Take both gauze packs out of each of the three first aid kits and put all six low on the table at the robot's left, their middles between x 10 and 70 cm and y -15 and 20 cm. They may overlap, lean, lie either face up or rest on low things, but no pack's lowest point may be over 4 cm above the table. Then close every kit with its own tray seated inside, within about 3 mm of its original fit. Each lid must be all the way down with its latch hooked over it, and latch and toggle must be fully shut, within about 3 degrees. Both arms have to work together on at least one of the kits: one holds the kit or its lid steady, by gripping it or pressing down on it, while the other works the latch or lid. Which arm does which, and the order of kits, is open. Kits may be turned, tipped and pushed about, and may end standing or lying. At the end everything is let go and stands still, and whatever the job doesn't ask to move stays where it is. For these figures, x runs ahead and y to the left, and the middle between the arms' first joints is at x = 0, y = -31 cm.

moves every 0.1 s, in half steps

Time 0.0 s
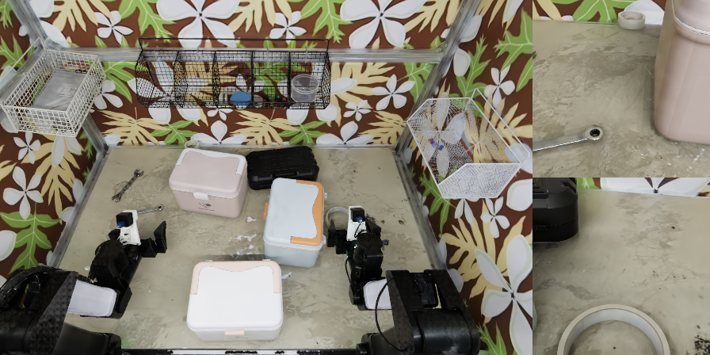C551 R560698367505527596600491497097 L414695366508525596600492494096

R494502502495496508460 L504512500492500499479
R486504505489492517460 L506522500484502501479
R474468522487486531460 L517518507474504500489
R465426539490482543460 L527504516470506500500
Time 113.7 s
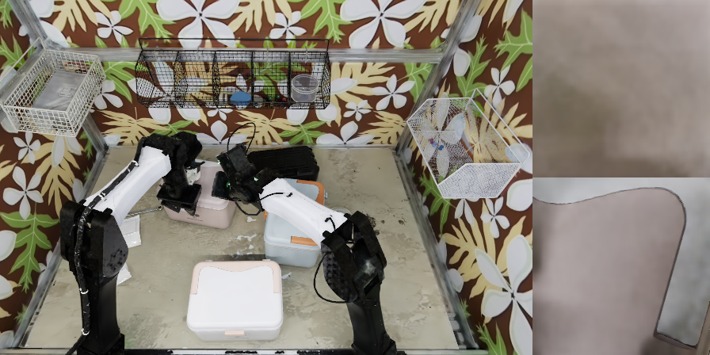C551 R467680383457572554588547508000 L442690369499600495598500480042

R501524490492498497500 L501506514
R501524492492498497500 L499502512
R501524492492498497500 L499500510
R501524492492498497500 L499500510
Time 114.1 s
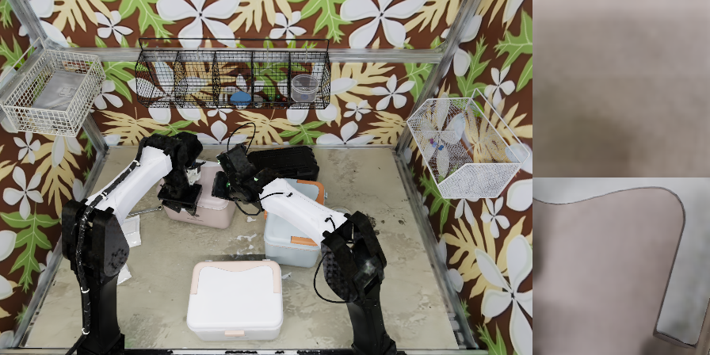C551 R467680383457572554588547508000 L442690370499600495598500480042

R501524490492498495500 L499500510
R501524490492498495500 L499500508
R499524490492498497500 L500498506
R501524492492498497500 L500496504
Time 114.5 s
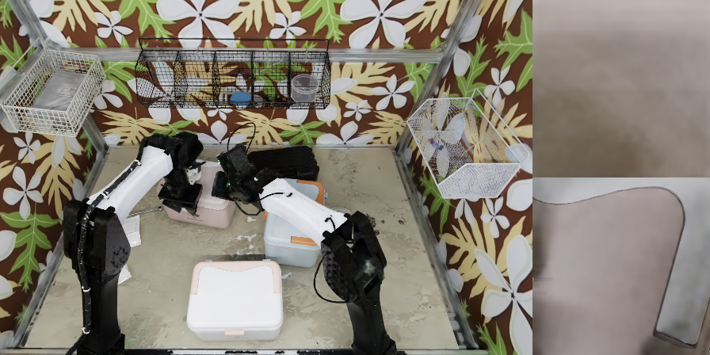C551 R467680383457572554588547508000 L443690370499600495598500480042

R501524492492498495500 L500498504
R501524492492498495500 L500498504
R501524492492498497500 L500498504
R501524492492498497500 L500496504
R501524492492498497500 L500496504
R501524490492498495500 L500498504
R501524492492498495500 L500498504
R501524492492498497500 L500498504
R501524492492498497500 L500498504
R501524492492498495500 L502498504
R501524492492498495500 L502498502
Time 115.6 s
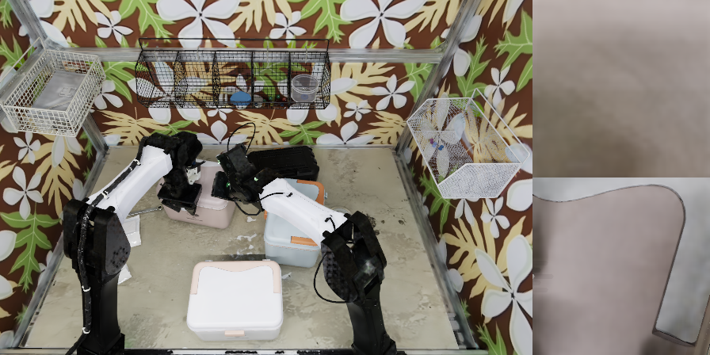C551 R467680383456572554588548508000 L442690370499600494598500479042

R503524492492500495500 L504498502
R503524492492500495500 L504498502
R503524492492500495500 L504498502
R502524494492500495500
R502524494492500495500 L502498500502500500519
R502524494492500495500 L502500500502500500519
R505524492492500495500 L502500496502502500514
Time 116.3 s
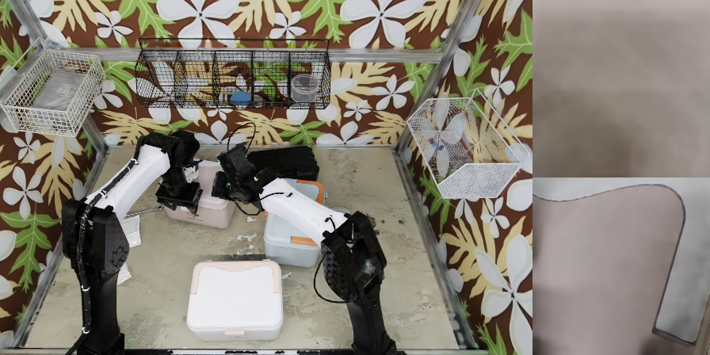C551 R467680383456572554588548508000 L441690371499600495598500481060

R505524492492500495500 L511500493
R505520492491500493500 L509500489
R507516493491498493500 L507500487
R509502493489500493500 L500498470502500500500
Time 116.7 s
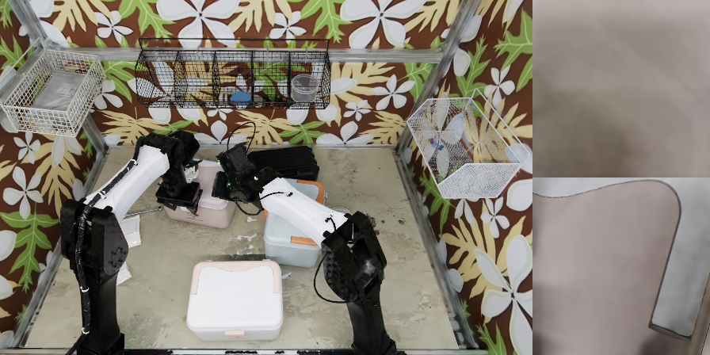C551 R468680382457574552588546507000 L441690372500600497598499481060

R504490494491498493500 L498496454
R498468498492500497500 L499492442504488498500
R491444507496504504500 L499488434504480498500
R472424524496518522500 L512484451515454489500
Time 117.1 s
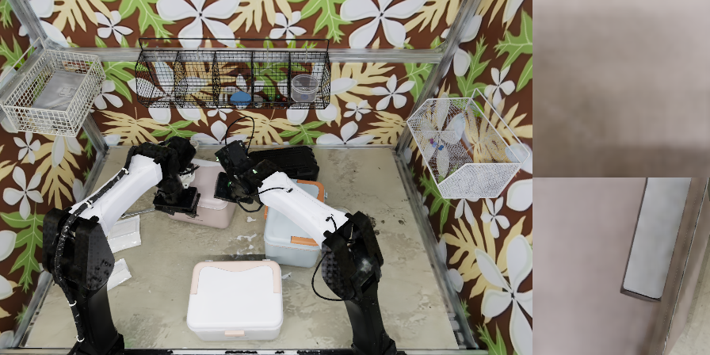C551 R471680378464582544592540501000 L441689367503600504599498489060

R450404542501530540500 L524482472526434482500
R416390571501552566500 L532484497537412469500
R392380592501570588500 L535484513546400458500
R379378601502574598500 L525486514547394446460
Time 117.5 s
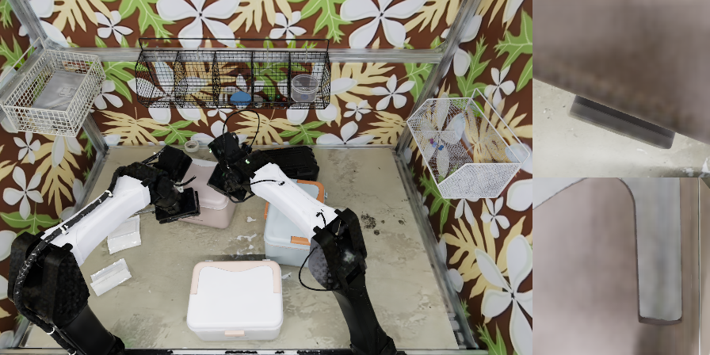C551 R466679383464583543581550471000 L445687366512595528594480526051

R374380596502570600500 L515484513547392438460
R385376583513552587500 L498488500544392431460
R400372574520536576500 L487490489540394427480
R427374556527520558500 L477506486532402428493
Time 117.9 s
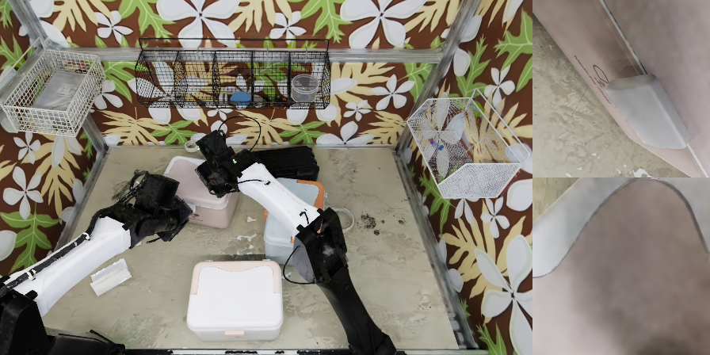C551 R456679390459579546557562445000 L443686363519580556558445560000

R440372551534510547500 L473518490526410432500
R448376544537504539500 L478530496514430447500
R450378542537500537500 L482540497503448460500
R450378542537500535500 L490532495498470478500
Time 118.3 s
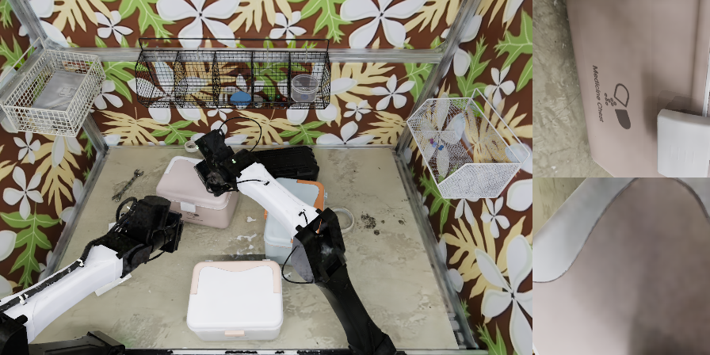C551 R455678391458578547552563443000 L439690362517570569518428568000

R450378542537500535500 L493530487495484492500
R453386540535498533500 L493526485494494502500
R461410535532498529500 L491528481492498505500
R471436530524500522500 L491530481491500507500
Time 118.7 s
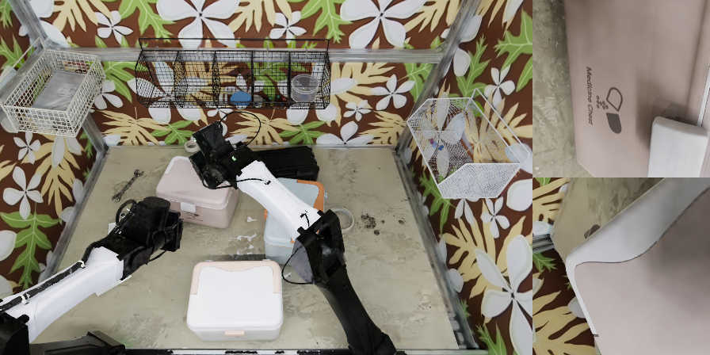C551 R451669393451569553547572449000 L439689363517568572511427567000

R480452524519500518500 L494530479489500507500
R484460519515500513500 L492530479489500509500
R489468513511500511500 L492530479489502509500
R493476509509500507500 L494528479489502509500
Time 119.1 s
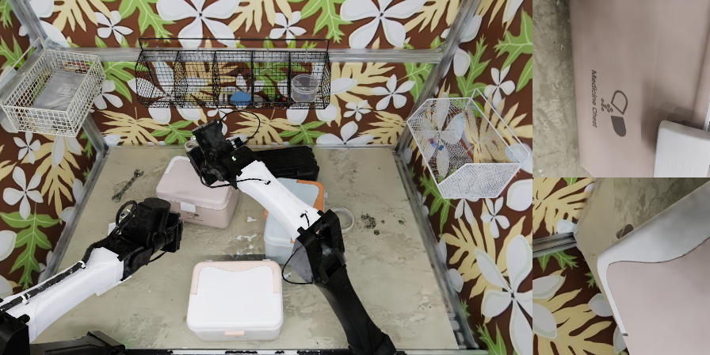C551 R449666396448564557543577453000 L439691362516569571511427568000

R496482506506500504500 L495524482491502507500
R500490502 L499514488494502505500
R502492498 L498508494
R502494498
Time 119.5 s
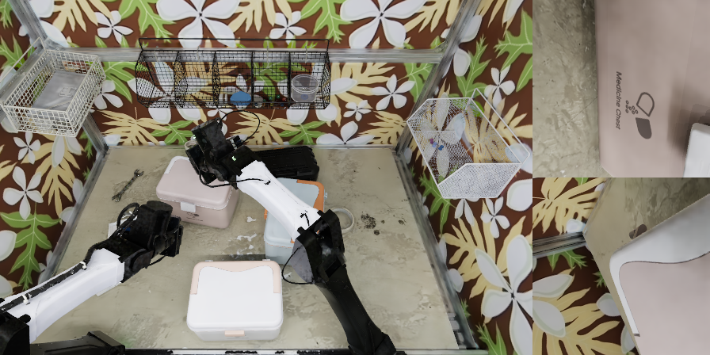C551 R448665396447562558542579454000 L438693360515572568513430570000

R502496498
R502496498
R502496498
R502496498
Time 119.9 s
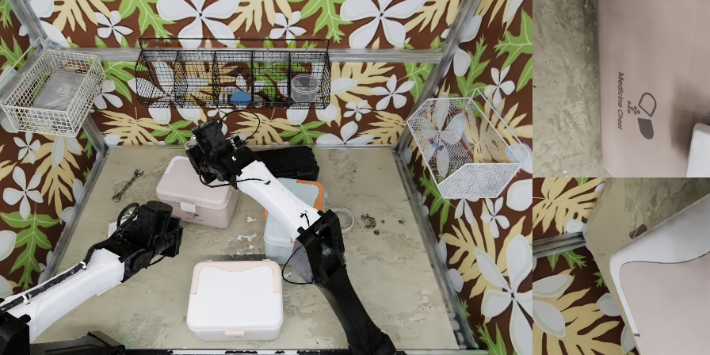C551 R448665396447562558542579454000 L438693360515572568514430571000

R502496498
R502496498
R502496498
R502496498
R502496498
R498500502504500502500 L502496506
R493502507507500507500 L503494510
R493528509507500507500 L505488518
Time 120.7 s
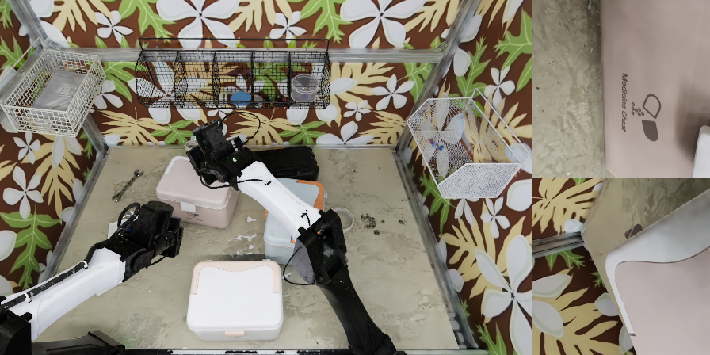C551 R449666396447562558542579454000 L438694360514573567514431571000

R489550511509500507500 L508476529
R493566509506500504500 L511468537
R495570508506500504500 L511466539
R497552508506500504500 L507472535
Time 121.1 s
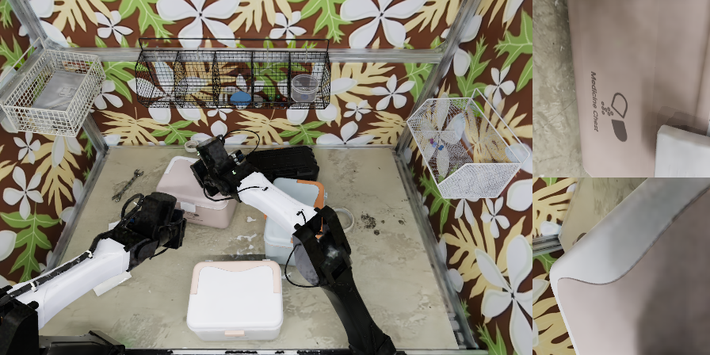C551 R449679395448563557543577454000 L440691365514572568515430570000

R500534504506500504500 L506476531
R502524502 L506484527
R504530500500500500500 L506488525
R504530500 L506492527
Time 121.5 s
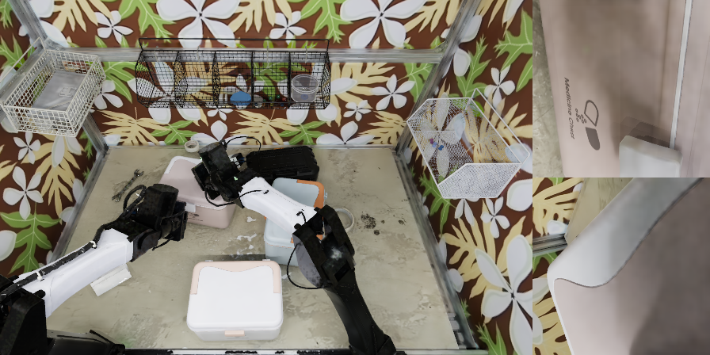C551 R449680395446560559541580456000 L441689369513572568515430570000

R504530502 L508494529
R504530500 L508494527
R504530500 L508492523
R504530500496500496500 L505488512504502494500
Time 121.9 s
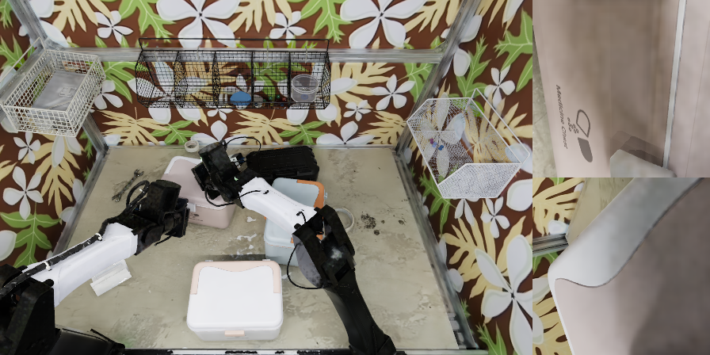C551 R449680395446560559541580456000 L441690372513573567515432571000

R504530500496500496500 L503486506504502494500
R506530500494500496500 L500488494504500494500
R506528500494500496500 L499490486504500494500
R504528498494500496500 L498496480504500494500
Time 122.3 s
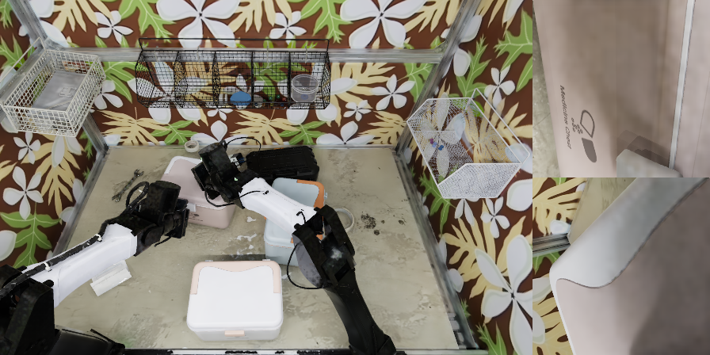C551 R449680395445559559540581457000 L441691371513573567515432572000

R502528496494500496500 L498498480504500494500
R502528496494500496500 L501496488504500494500
R502528496494500496500 L500494494504500494500
R502528496494500496500 L502490498504500494500
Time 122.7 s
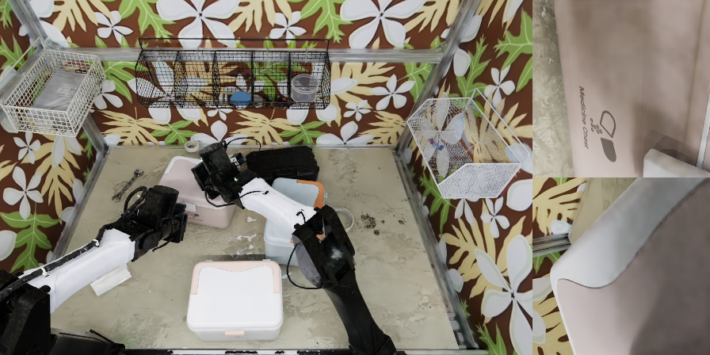C551 R448680395445559560540581457000 L440692369513573567516432572000

R502526496494500496500 L502488498506500495500
R504526496494500496500 L502488500504500494500
R504526496494500496500 L502488500504500494500
R502526494494500496500 L502486500504500494500
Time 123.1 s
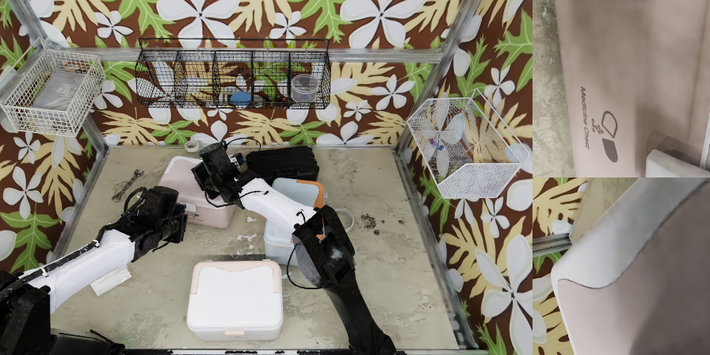C551 R448680395445558560540581457000 L440692369513573567515432572000

R502524494495500494500 L504486498504500494500
R504524494495500494500 L504488498504500494500
R506524497495500494500 L504494498
R504522498494500496500
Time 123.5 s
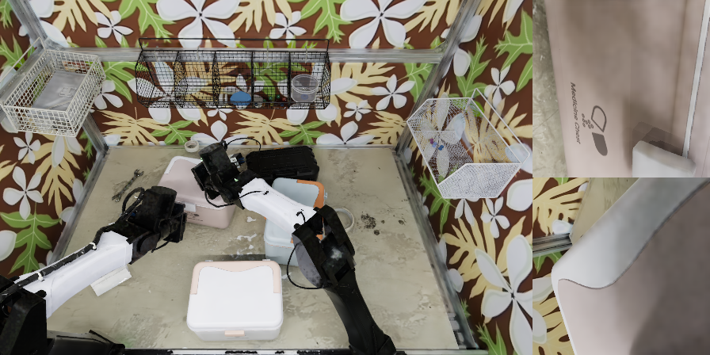C551 R448680395445558560540581457000 L440691369514571569515430570000

R502520496494500496500
R502520496494500496500
R502520496494500496500
R504520496494500496500
